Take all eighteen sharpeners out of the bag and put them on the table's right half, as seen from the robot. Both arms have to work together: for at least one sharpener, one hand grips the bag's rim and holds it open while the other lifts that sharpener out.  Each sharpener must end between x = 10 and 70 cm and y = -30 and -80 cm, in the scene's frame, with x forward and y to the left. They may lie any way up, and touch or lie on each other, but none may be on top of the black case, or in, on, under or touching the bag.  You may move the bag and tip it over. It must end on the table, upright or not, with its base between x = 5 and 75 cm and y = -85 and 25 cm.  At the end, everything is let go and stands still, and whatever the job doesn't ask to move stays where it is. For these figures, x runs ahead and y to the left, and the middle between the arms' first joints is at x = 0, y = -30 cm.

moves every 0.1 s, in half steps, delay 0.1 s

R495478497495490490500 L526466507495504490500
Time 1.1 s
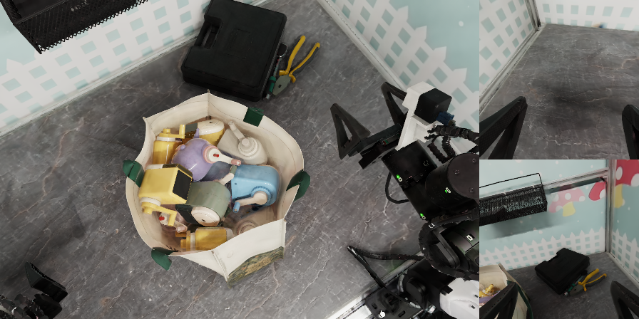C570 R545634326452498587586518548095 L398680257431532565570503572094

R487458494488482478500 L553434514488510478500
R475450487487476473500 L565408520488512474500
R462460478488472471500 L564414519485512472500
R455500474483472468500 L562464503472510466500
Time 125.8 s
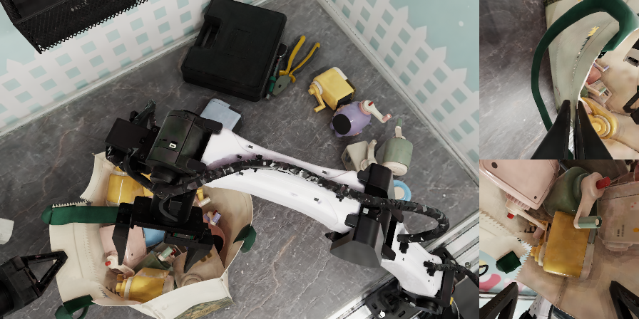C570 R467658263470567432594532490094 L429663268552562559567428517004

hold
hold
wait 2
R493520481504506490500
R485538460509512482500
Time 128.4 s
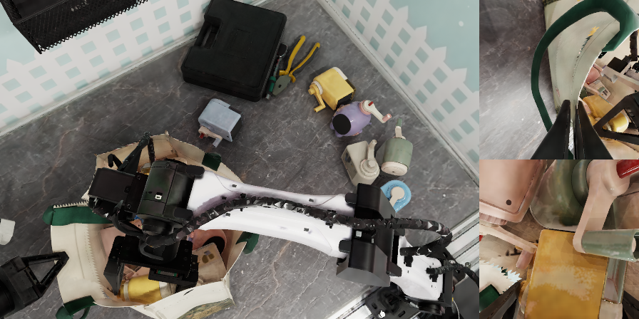C570 R463666253473573437596523485086 L430662267553561558566427517003

R493400541497534505500 L494502501
R491410537496528510500 L494502501
R489426529497518512500 L496502502
R487446520497510512500 L496502502
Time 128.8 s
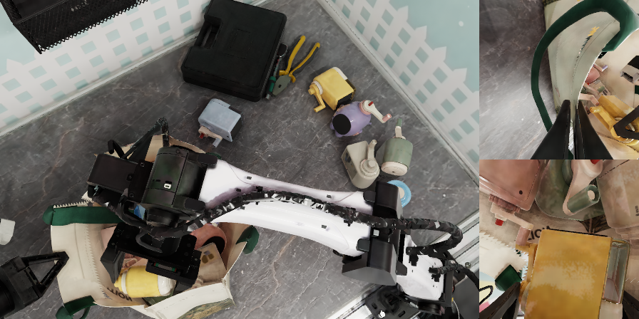C570 R464657256468574441594519473086 L430662267553561558566427517003

R485464516497506512500 L496502502
R486472515498504511500 L496500502
R486474515497504512500 L496502502
R487474513497504512500 L496500502
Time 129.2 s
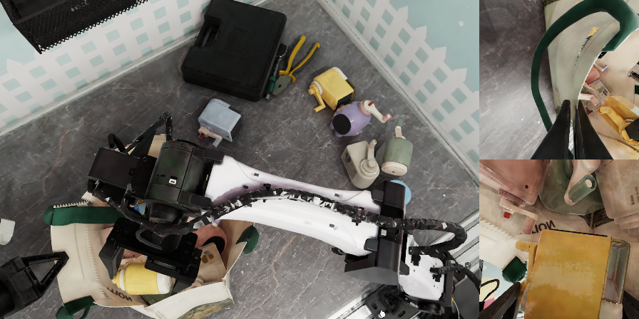C570 R464655257467574442594520471086 L430662267553561558566427517003

R490482508496502510500 L496500502
R490482501497500508500 L496502502
R493484496497498508500 L496500502
R496486495498498506500 L496500502
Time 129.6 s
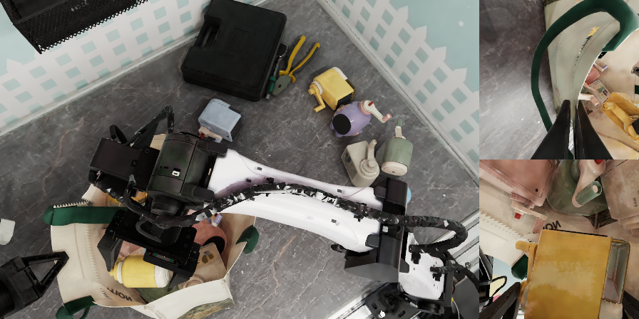C570 R463654259464573442593521469086 L430662267553561558566427517003

R498496496 L496500502
L496500502
hold
hold
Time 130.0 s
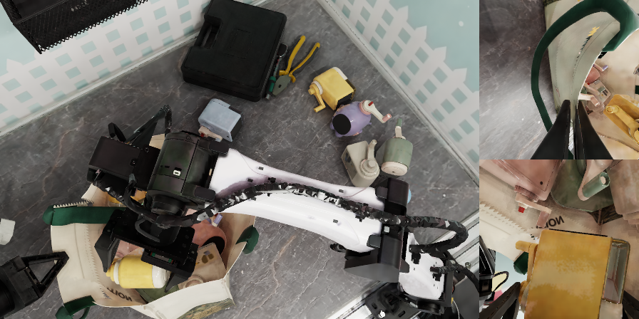C570 R462653258463572441593523470086 L430662267553562558566427517003

R510492518514492509500
R518484540525484516500
R531474555537478521500
R540468568544474523500
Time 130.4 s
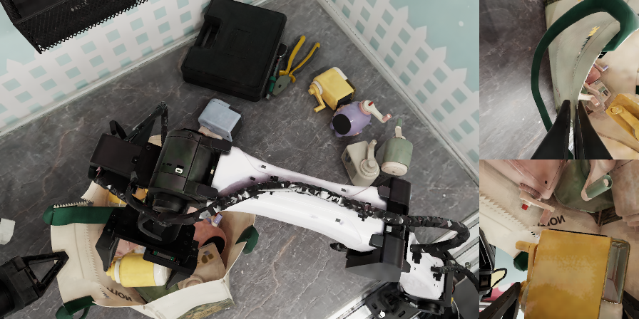C570 R463651260462572442592528474086 L430662267553562558566427518003

R555466566550472522500
R564468559552468519500
R575470550553466517500
R582476547553466514500
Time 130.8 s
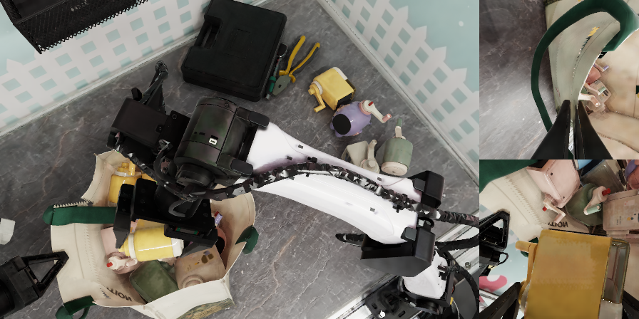C570 R469643269457577453589545493086 L430662267553562558566427518003

R562496537539474506500
R563500535538474503500
R565506536539474501500
R561512531534478498500
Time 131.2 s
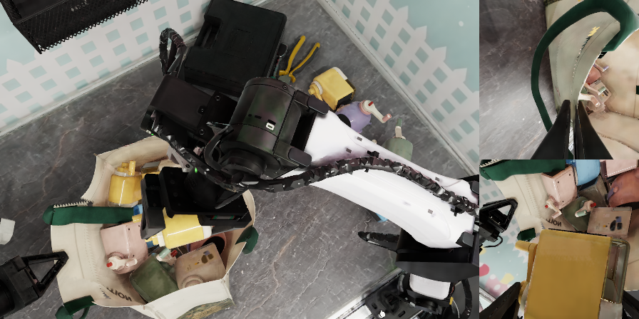C570 R479636273455580462583553513086 L430662267553562558566427518003

R569504534535476501500
R576500536538472503500
R565510532533476500500
R571514533536474499500
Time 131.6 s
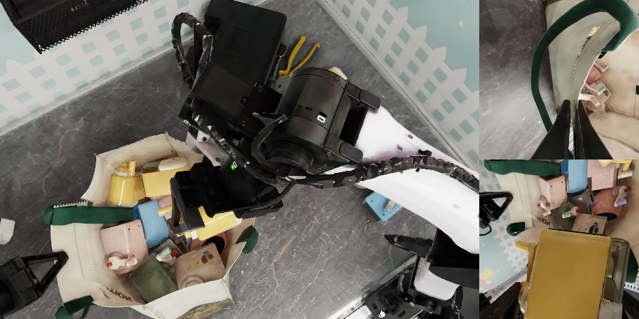C570 R489633276454583469578555530086 L430662267553562558566427518003

R576520534537470497500
R567524533533474497500
R571526538534470495500
R575534538534468495500
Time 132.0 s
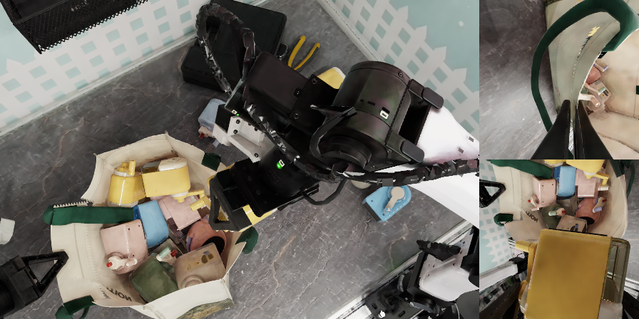C570 R502631280453585476571552548086 L430662267553562558566427518003

R570538535530468493500
R576546534530466490500
R576548534530464490500
R574554533528464489500
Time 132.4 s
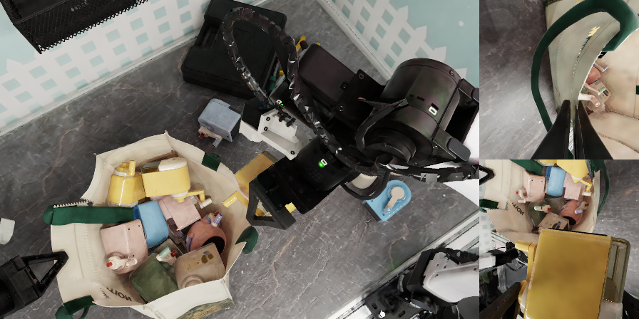C570 R512633283455587481564546562086 L430662268553562558566427518003

R575558535526462488500
R576562534525460487500
R574566533523460486500
R572570532521458485500
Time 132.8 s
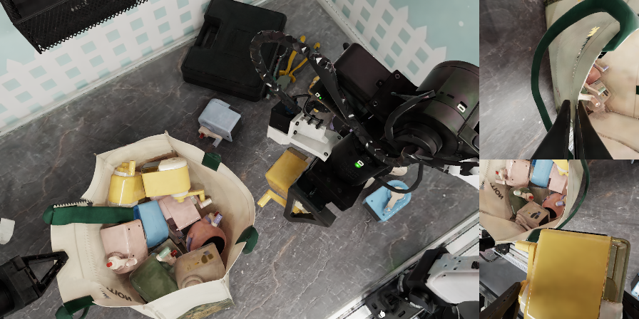C570 R524639287459590484554538575086 L430662268553562558566427518003

R572572532521456485500
R571572530520458484500
R568576531521456482500
R565578529521454482500
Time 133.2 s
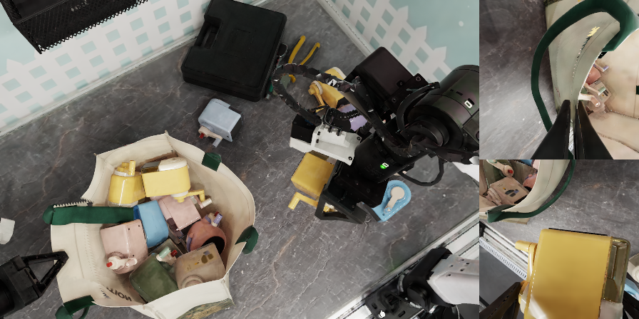C570 R535648291465592486542529586086 L430662268553562558567427518003

R561576527518456483500
R558582525516454482500
R553588524516452482500
R547580520515458481500
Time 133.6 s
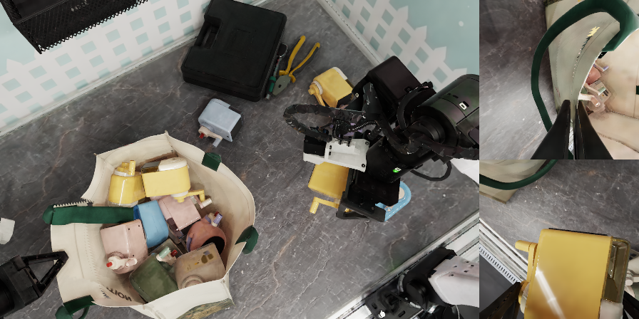C570 R543658294471595488526520594086 L430662268553562558567427517003

R542584519513456480500
R539590517516454479500
R535584512512460481500
R531588510511460479500
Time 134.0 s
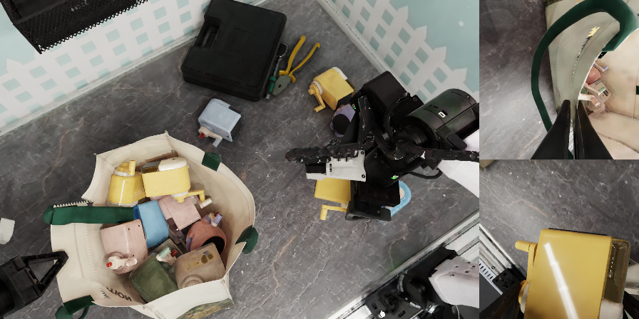C570 R548671296480597490505512599086 L430662268553562558567427517003

R525586513513460480500
R524584511511464479500
R522580507507472481500
R516572505503480483500
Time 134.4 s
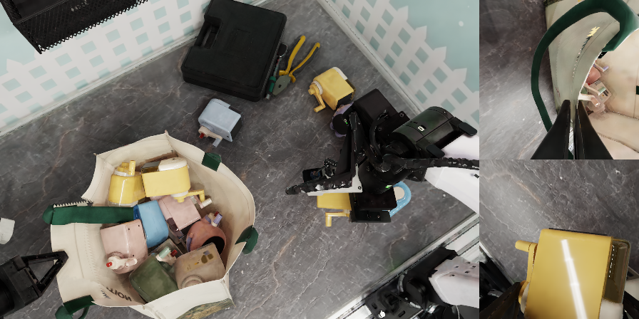C570 R550680297484599493493506600086 L430662268553562558567427517003

R515568502500486486500
R515562498497488486500
R517554496497490486500
R518544495495492485500
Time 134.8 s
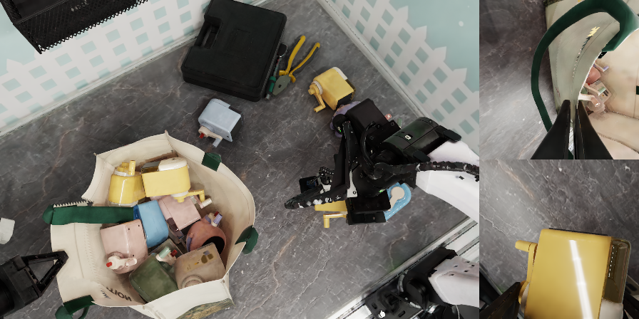C570 R550687299485599496487502599086 L430662268553562558567427517003

R519542493495494485500
R518542490492496486500
R520546487491496485500
R521546485491496485500
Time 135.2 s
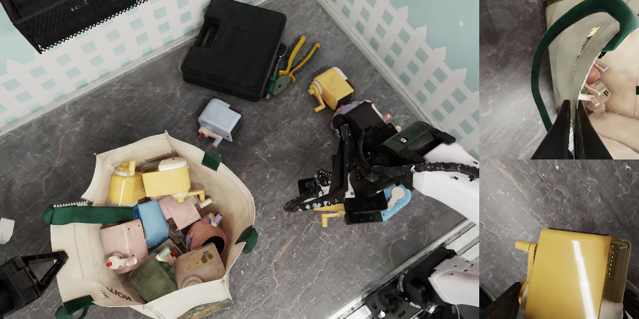C570 R549689300485599497486501599086 L430662268552562558567427517003

R521540485491496485500
R521536485491496485500
R521534485491496485500
R522532483491496485514
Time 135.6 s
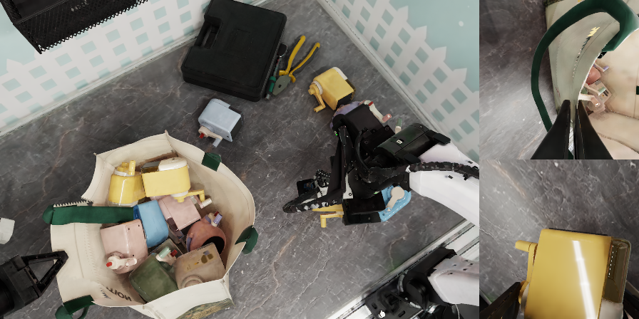C570 R549691300485599497486500599086 L430662268552562558567427517003

R523532482491496485509
R523528482491496485506
R524530480489496484500
R524528480489496484500
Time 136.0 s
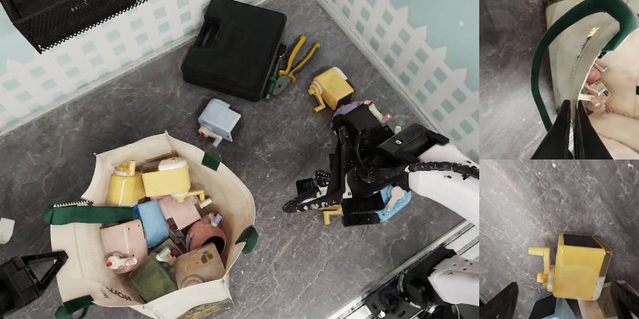C570 R549692300485599498486500599094 L430662268552562558567427517003

R524528480489496484500
R523524482491496485500
R519516486493498489500
R511508490495498492500
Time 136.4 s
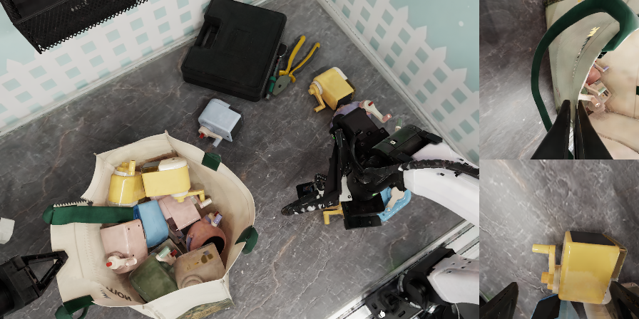C570 R551695299490599494485504599094 L430662268552562558567427517003

R507504493
R504502493
R504502493
R504502493
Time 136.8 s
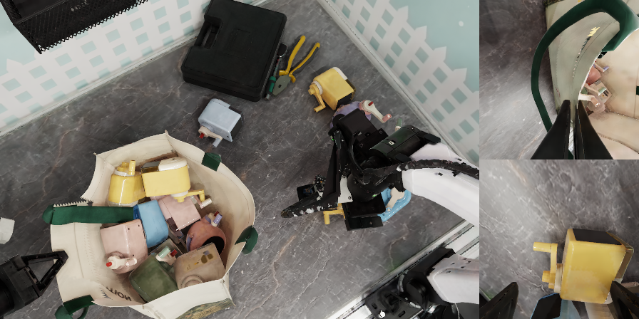C570 R551695299491599495484504599094 L430662268552562558567428517003

R504502493
R504502493
R504502493
R504502493
R504502493
R504502493
R503502495
R503454495
R504406498496500502500
R483366501499500513500
R456344510505498527500
R432352492502498530500
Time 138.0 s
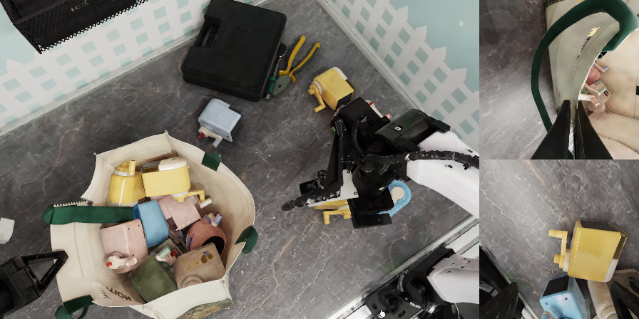C570 R552684297493599489483510598094 L430662268552562558567428517003

R412364478500496531500
R394378466496498528500
R382388466495502527500
R375396469495506527500
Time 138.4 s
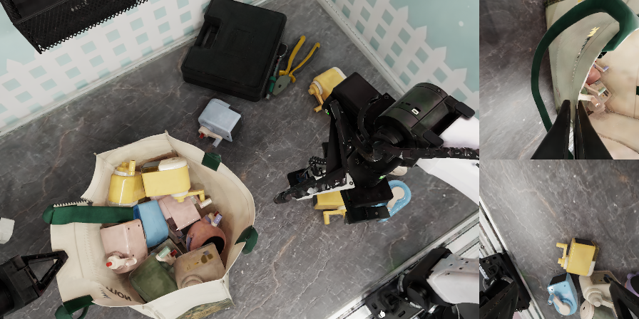C570 R540664294484598487477509597094 L430662268552562558567428517003

R371398468495508527500
R381410472496510526500
R392422477496510526500
R403434481494510525500
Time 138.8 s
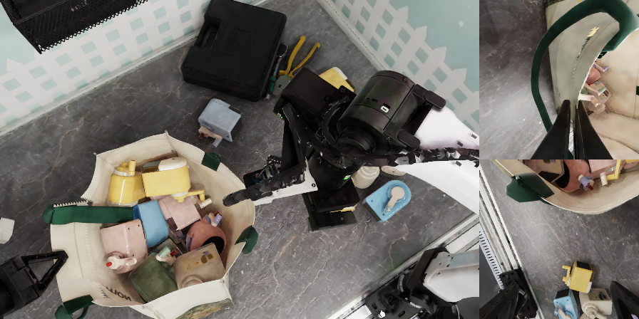C570 R520651287479596482475513596094 L430662268552562558567428517003

R424446490497510524500
R418452488495508523500
R409454483494506525500
R391452481493502526500
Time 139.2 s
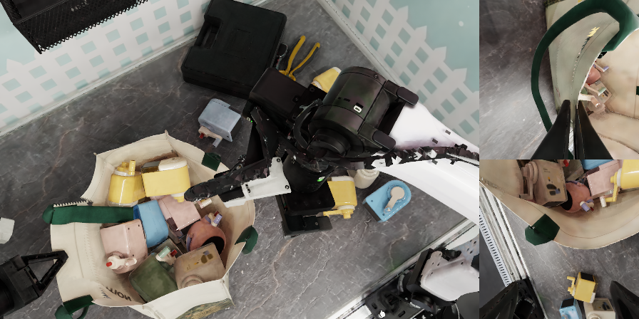C570 R512648285477595478477516596094 L430662268552562558567428517003

R410458486494504525500
R410470486491504522500
R409480483486502522500
R393488478483500523500
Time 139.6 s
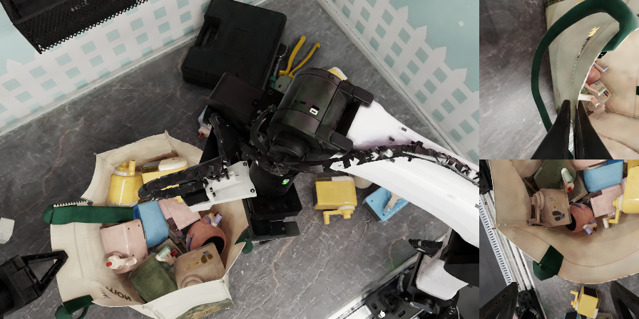C570 R500647281476593472476522595094 L430662268552562558567428517003

R409486483488500523500
R414494483486500522500
R411500484484498521500
R400512482480496520500
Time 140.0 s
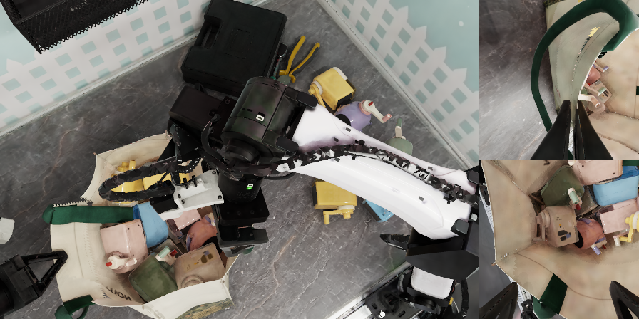C570 R491652278478590463476532592094 L430662268552562558567428517003

R414508486483498520500
R432520481479496518500
R442520480477494518500
R442524480477492518500
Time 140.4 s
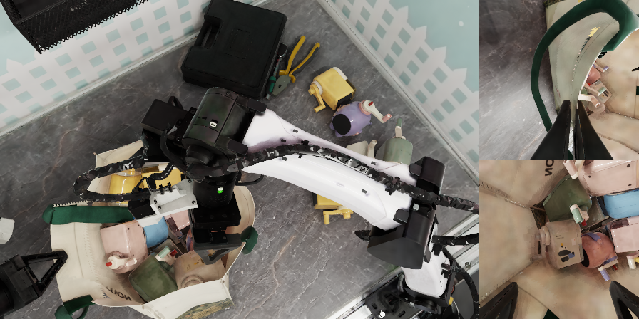C570 R484659275482587453476542588094 L430662268552562558567428517003

R449520484481492519500
R459518486484492518500
R468506487486492522500
R475506487486492522500
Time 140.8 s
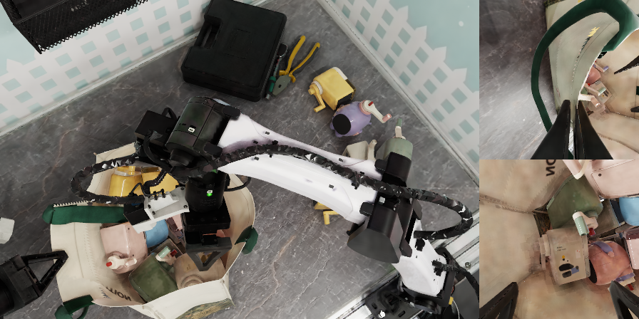C570 R482666273486581444476552582094 L430662268552562558567428517003

R475510491487492520500
R472508496490494520500
R469506500492496521500
R474504500494496520500
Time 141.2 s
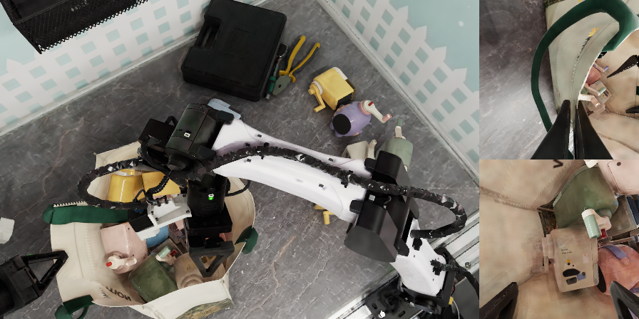C570 R483670270489577438474558577094 L430662268552562558567428517003

R475504498494496520500
R474504500494496520500
R473502502494498520500
R471498505496498521500
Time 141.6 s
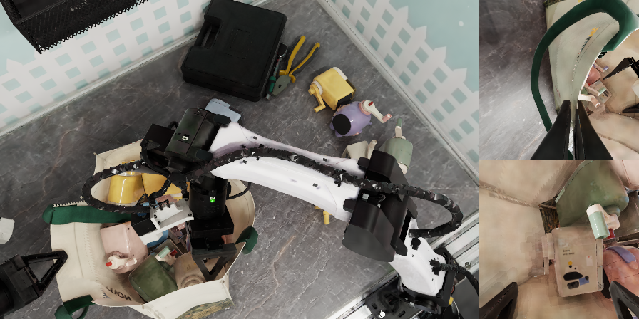C570 R484672269491575435473561574094 L430662268552562558567428517003

R468494506498500522500
R468490506501500522500
R470490507501500522500
R470490507502500520500
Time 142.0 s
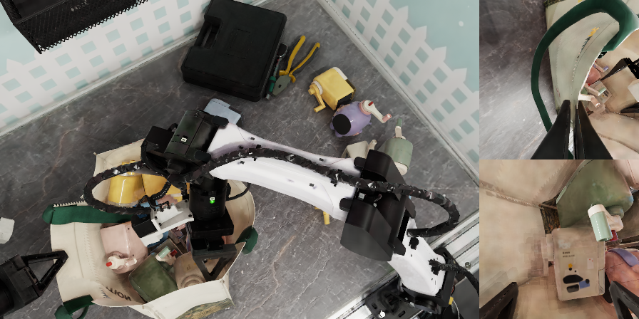C570 R484673268491574433472562573094 L430662268552562558567428517003

R474490507501500517500
R480490506500502514500
R485492505501502510500
R492492505503502507500
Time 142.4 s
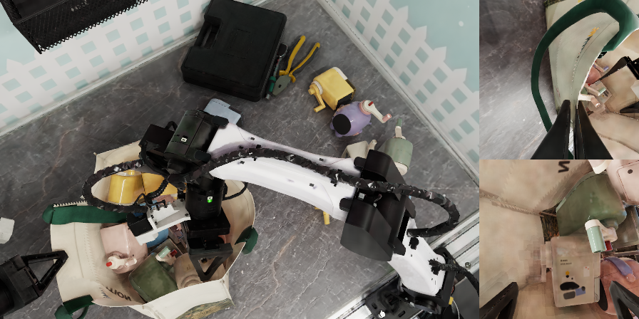C570 R481672269486573433468560573094 L430662268552562558567428517003

R498494503
R501494503
R503492502
R504492500
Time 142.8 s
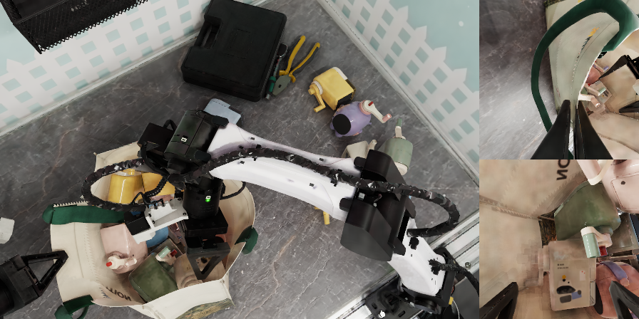C570 R480672269484573434466559573094 L430662268552562558567428517003

R504494500
R506494499
R506494499
R504494500
R502496501
hold
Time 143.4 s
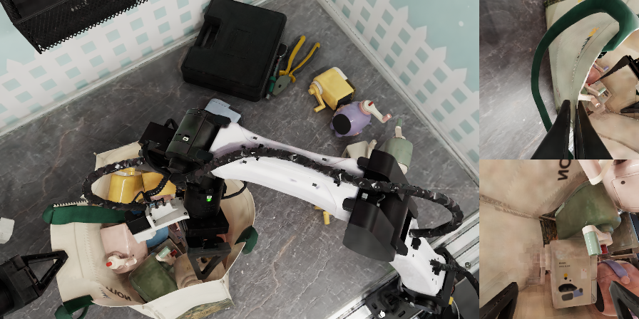C570 R480672269484573434467559573094 L430662268552562558567428517003

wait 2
R501524484504504493500
R499546468509508489500
R494560461510506492500
R480558457508502498500
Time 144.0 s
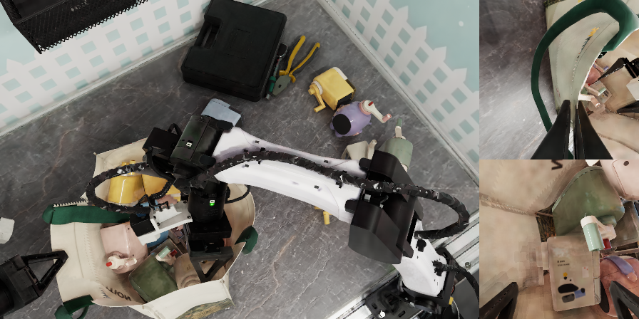C570 R482675267486575435473560575094 L430662268552562558567428517003

R476546463507500504500
R479538473505500503500
R486530484
R492528490
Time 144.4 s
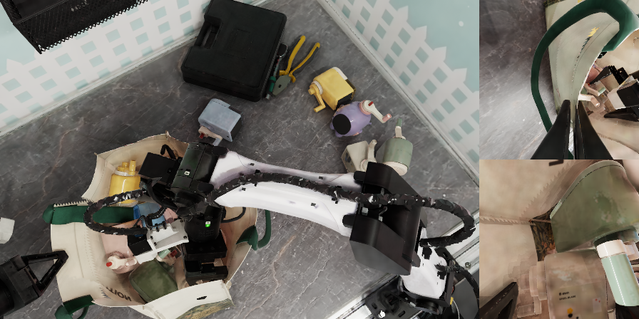C570 R479680262484576436472558576094 L430662268553562558567427517003

R495526492
R500524493
R503522492502498497494
R504520493502498497494
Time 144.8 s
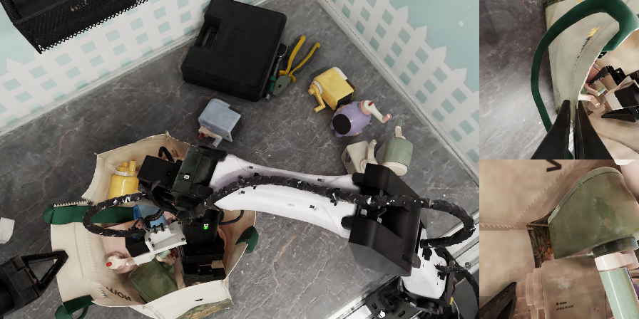C570 R478681262483576437472557577092 L430662268553562558567427517003

R504518493502498494488
R504516493502498494488
R503516495503498495488
R503516495503498495494
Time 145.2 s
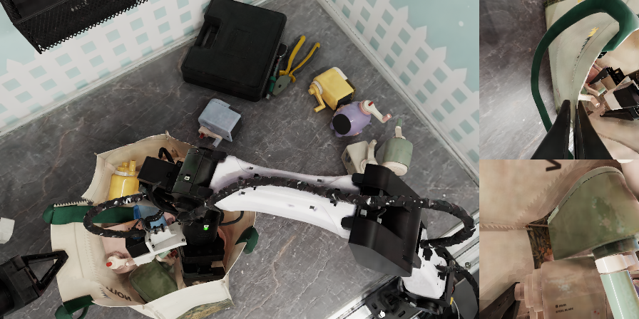C570 R478682261482576437472557577087 L430662268553562558567427517003

R503516495503498495494
R504502500503498495494
R503488507500498496504
R502462515
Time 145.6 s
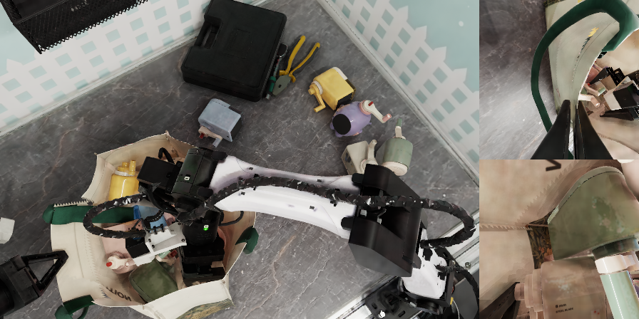C570 R478682261483576437472557577087 L430662268553562558567427517003

R502438527
R501416532
R500406533
R503432528493500500500
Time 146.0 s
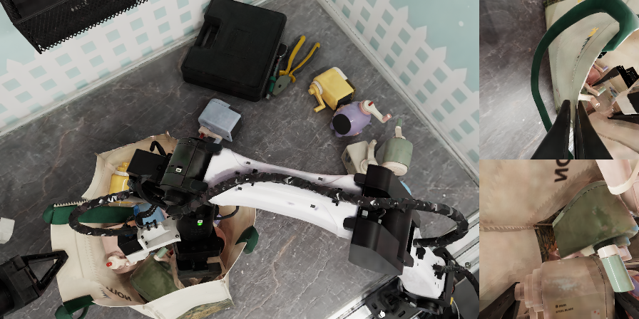C570 R477674264485579440472555579087 L430662268553562558566427517003

R508464517491500499500
R511488505492500497500
R503494502493500500500
R498494503493500503500
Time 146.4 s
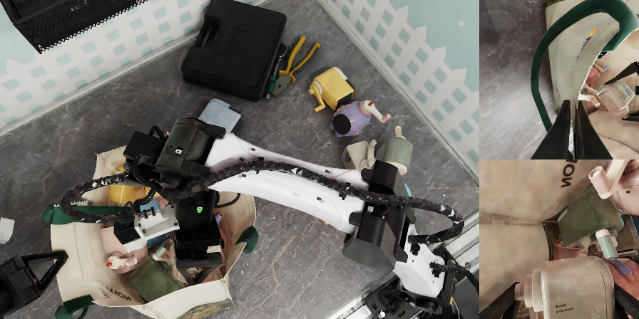C570 R479668266487579440473555579087 L430662268553562558566427517003

R495494504492500505500
R495494504492500505500
R496492502493500503500
R496490500495502504500
